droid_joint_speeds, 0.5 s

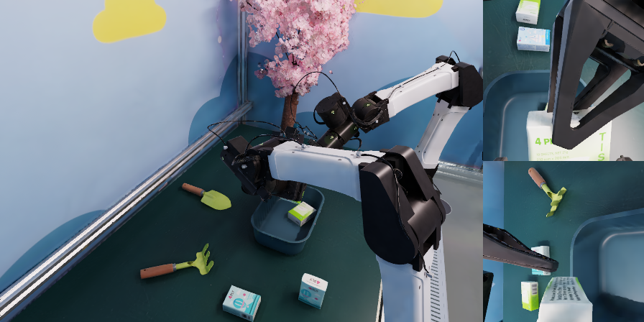R joints 38 83 59 -14 -15 56, 313 -15 186, 46 66 -60, -1 -67 -74, 20. L joints -22 109 90 -55 56 59, 319 20 187, -17 -83 -53, -98 10 15, 68. Camera 157 611 651, 38 -74 -56, -89 -46 0

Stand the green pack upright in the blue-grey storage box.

[0.21, 0.46, 0.70, -0.73, 0.51, -0.18, 0.83, 0.43, -0.74, -0.72, 0.22, -0.52, -0.41, 0.27]
